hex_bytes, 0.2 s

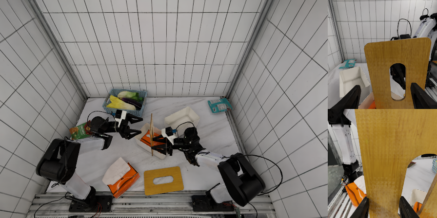R -51 672 353, -100 1 1, 1 10 99, 44. L -124 623 427, 99 -10 -1, -1 0 -100, 69. Camera 885, 0 76 65, 100 0 0

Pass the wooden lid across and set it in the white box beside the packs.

7FD8027FF800800800FFF80080080080080080045A
